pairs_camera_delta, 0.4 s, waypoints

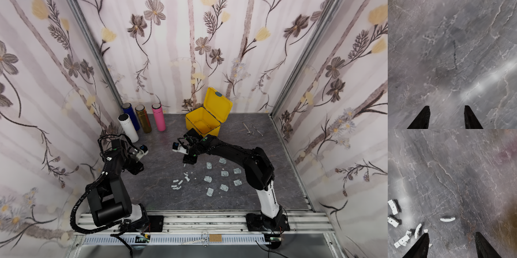R -47 165 908, -47 45 76, 19 -78 59, 56. L -307 215 885, 19 39 90, 82 44 -37, 41. Camera 897, 1 -63 -77

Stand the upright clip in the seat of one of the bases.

R: position x=-2 y=+27 z=+28 rotation rx=-2.5 ry=+0.6 rz=-2.4 grip=+1 | L: position x=-1 y=-4 z=-2 rotation rx=+1.1 ry=-0.7 rz=-0.3 grip=+1
